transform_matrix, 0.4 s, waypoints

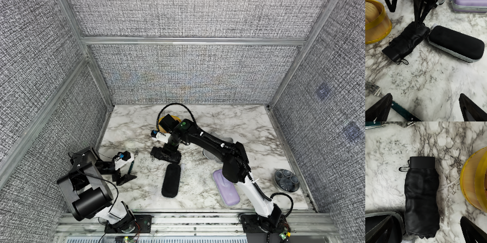R 341 139 96, 14 35 -93, 95 -30 3, 91. L 220 308 105, 27 -74 -61, -94 -35 1, 91. Camera -121 68 877, 64 -1 -77, 0 -100 0
right matrix: 0.264 0.954 0.143 0.341 0.889 -0.298 0.349 0.139 0.375 0.035 -0.926 0.096; gripper: 0.091
left matrix: 0.222 -0.938 0.266 0.220 -0.572 -0.346 -0.743 0.308 0.790 0.012 -0.614 0.105; gripper: 0.091

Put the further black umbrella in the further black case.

right matrix: 0.242 0.965 0.103 0.336 0.887 -0.263 0.380 0.145 0.394 0.000 -0.919 0.096; gripper: 0.092
left matrix: 0.221 -0.938 0.268 0.220 -0.571 -0.347 -0.744 0.308 0.790 0.012 -0.612 0.105; gripper: 0.092
